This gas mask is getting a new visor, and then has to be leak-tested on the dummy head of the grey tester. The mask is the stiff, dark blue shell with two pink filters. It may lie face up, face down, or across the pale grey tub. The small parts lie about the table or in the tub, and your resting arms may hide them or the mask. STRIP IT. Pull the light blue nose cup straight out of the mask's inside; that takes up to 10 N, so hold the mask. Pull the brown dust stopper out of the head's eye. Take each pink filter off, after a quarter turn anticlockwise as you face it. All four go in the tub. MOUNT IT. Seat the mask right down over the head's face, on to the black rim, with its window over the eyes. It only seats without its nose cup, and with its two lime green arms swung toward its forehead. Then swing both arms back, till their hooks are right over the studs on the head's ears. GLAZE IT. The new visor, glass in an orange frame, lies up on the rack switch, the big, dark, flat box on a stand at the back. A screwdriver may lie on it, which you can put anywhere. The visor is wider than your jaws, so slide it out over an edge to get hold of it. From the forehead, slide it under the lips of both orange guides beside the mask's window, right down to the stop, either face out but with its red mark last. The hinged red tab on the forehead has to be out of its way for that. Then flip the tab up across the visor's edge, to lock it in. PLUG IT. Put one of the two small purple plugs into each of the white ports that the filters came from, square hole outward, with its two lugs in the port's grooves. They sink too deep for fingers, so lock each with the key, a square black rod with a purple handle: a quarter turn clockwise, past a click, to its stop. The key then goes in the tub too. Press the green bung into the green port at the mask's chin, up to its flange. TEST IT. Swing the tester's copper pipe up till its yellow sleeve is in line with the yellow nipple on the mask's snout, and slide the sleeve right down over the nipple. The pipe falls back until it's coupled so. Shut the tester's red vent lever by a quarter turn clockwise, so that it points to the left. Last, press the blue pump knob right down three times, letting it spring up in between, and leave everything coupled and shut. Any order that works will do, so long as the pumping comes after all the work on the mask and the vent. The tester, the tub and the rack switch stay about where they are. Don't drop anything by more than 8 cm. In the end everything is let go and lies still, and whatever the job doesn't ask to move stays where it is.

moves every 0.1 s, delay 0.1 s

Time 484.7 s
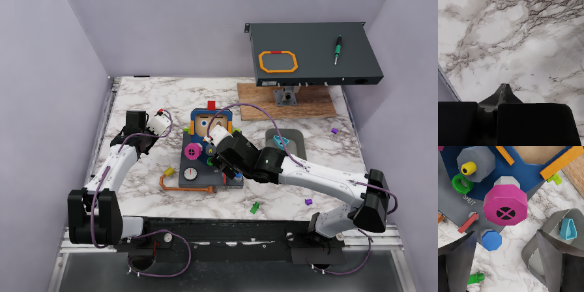C560 R511692351470567567566464566075 L430712375503578563575539447000

R490515513500498498500
R492512509
R493511507
R494511506
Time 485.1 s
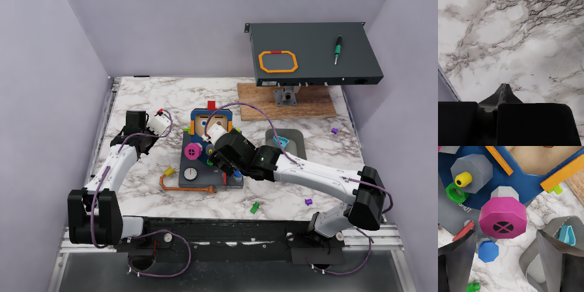C560 R510695354470567568565463566075 L430712375503578563575539447000

R494512506499500498500
R495514507
R495514507
R496510505
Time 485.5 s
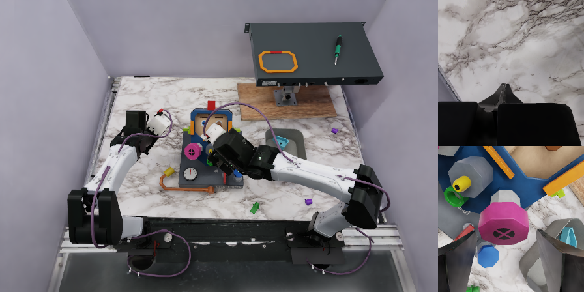C560 R509697356470568567565462567075 L430712375503578563575539447000

R496506504
R496506502
R497506501
R497506501
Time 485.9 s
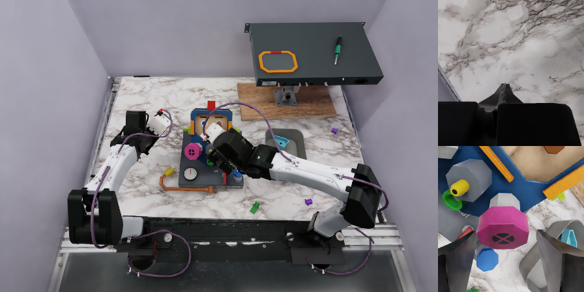C560 R509697357470567567565462566075 L430712375503578563575539447000

R498506501
R498506501
R498504500
hold
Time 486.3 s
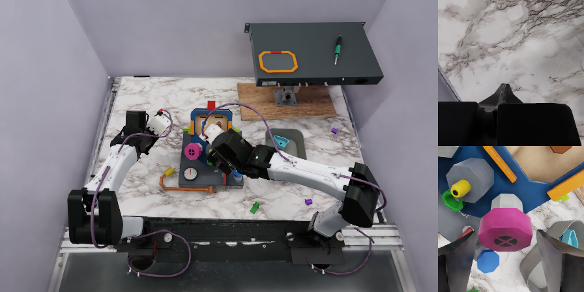C560 R508699357471568567564462567075 L430712375503578563575539447000

hold
hold
R500499500500500500464
R500499500500500500464
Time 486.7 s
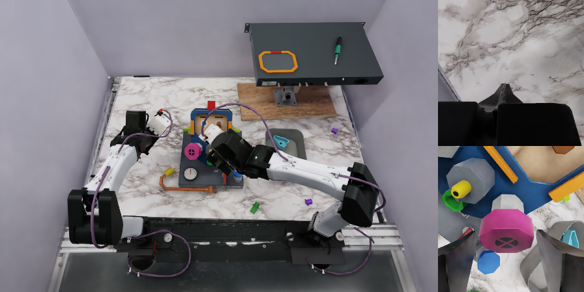C560 R508699357471568567564462567071 L430712375503578563575539447000

R500499500500500500473
R499499499500499500486
R499499499500500500486
R499499499500500500486
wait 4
R500499500505488488490
R500499500511476476490
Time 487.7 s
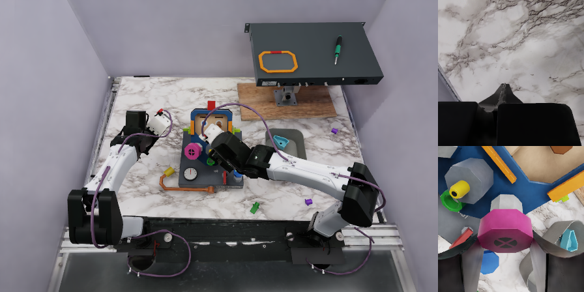C560 R508699357471568567564461567054 L430712375503578563575539447000

R501499501516466464490
R501500501520460458490
R501500501521457455490
R500500501522456454490
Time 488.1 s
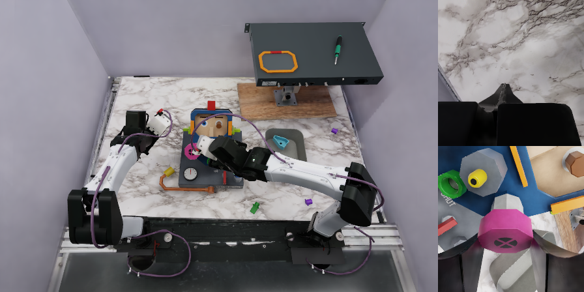C560 R508699357472569567529439574054 L430712375503578563575539447000

R500500500522455453490
R500501500522454453490
R500501499522454453490
R500502499521454453490
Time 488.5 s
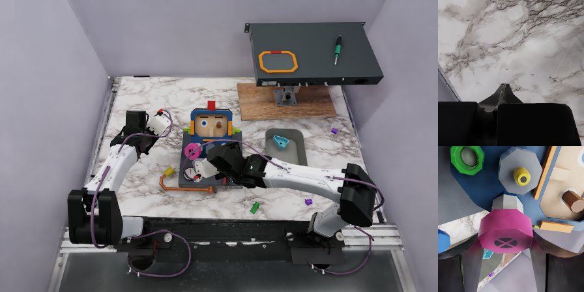C560 R508698358473567569471426560054 L430712375503578563575539447000

R500502498515466465490
R500503497509478477490
R501503496504488488490
R502503496501494494490
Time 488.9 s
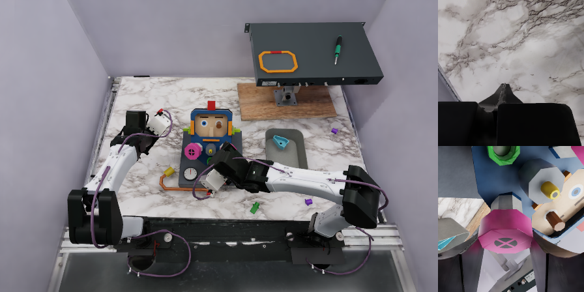C560 R508698358473566570434434536054 L430712375503578563575539447000

R503501494500497498490
R504500492499499500490
R504498491
R505497489498500501490
R508490482
R511484476
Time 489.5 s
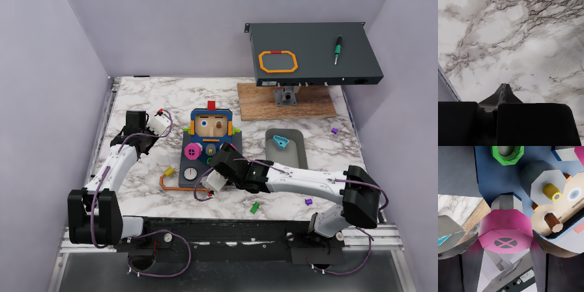C560 R508698358473566570432436534054 L430712375503578563575539447000

R514479470
R515477469
R512484477
R509490485
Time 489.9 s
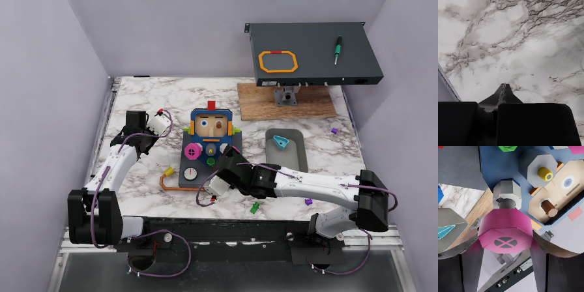C560 R510692351472566570432435534054 L430712375503578563575539447000

R508493495
R507492499
R505490500501502502490
R504489500501502502490
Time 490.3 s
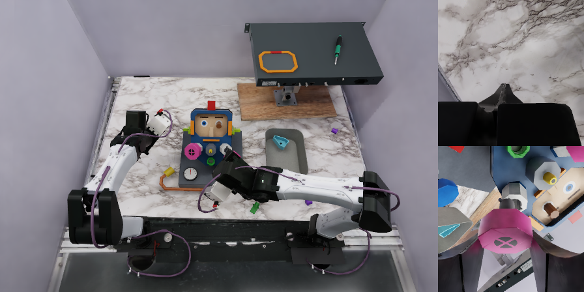C560 R511693348472568567430438534054 L430712375503578563575539447000

R503489500501502503490
R502490501502502503490
R502494501
R502498501
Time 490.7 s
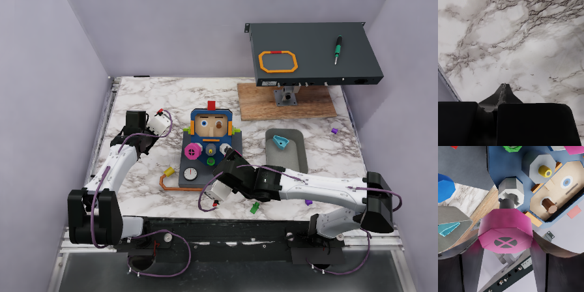C560 R511691348471568568432436535054 L430712375503578563575539447000

R501500501
R501501501
hold
R501502501
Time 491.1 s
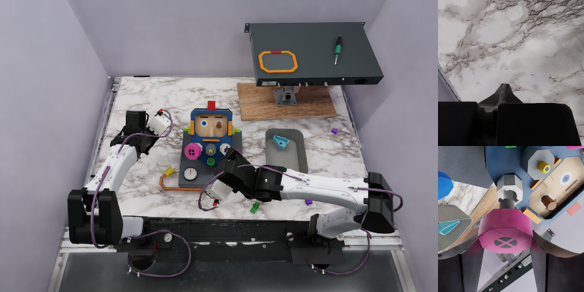C560 R512690348471567569432435535054 L430712375503578563575539447000

R500502501
R500503500
R499503500
R499503500
R499502500
R514506498496503500490
R529509496493507500490
R543512493490511501490
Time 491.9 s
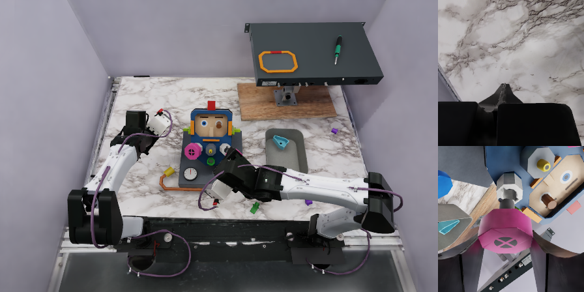C560 R513690348472567569433435536054 L430712375503578563575539447000

R539512493491510500490
R542514494489511500490
R543519495487511500490
R547523496485513499490
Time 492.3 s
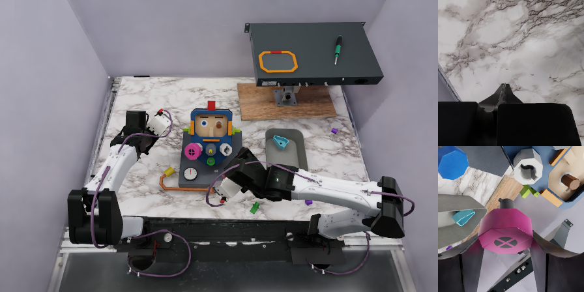C560 R523690348477569568440435546054 L430712375503578563575539447000

R551523497483514500490
R550522498483514501490
R545522498483512500490
R545524499482512500490
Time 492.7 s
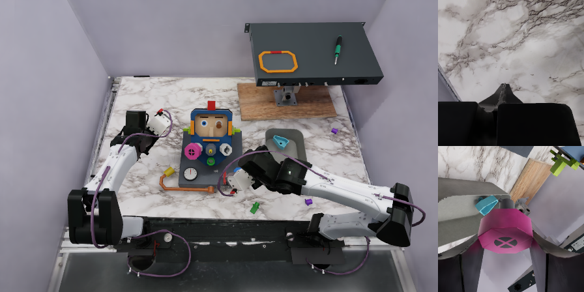C560 R537693350486576564450439561054 L430712375503578563575539447000

R543524501481512501490
R538524501482511501490
R537523504482511501490
R534523506482510502490
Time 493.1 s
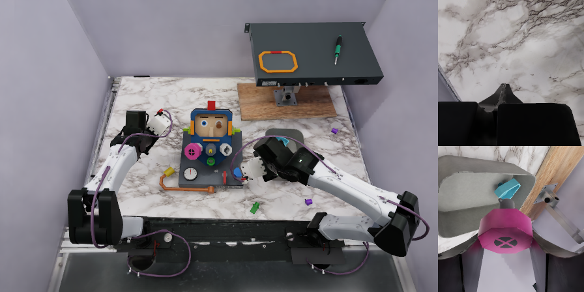C560 R550697354494582556464446576054 L430712375503578563575539447000

R529522506483509502490
R527521511482509502490
R523519515482508503490
R520514517484507504490
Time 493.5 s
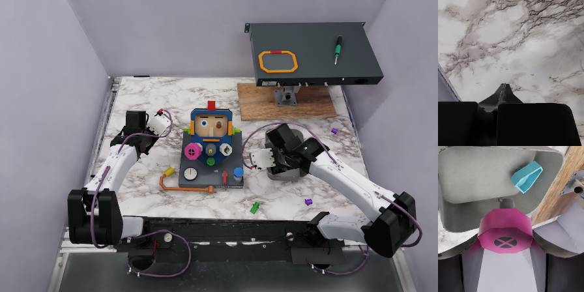C560 R562703358501589546478456587054 L430712375503578563575539447000

R519512522485508505490
R517512524485508506490
R515512524485508506490
R512521522487507505490
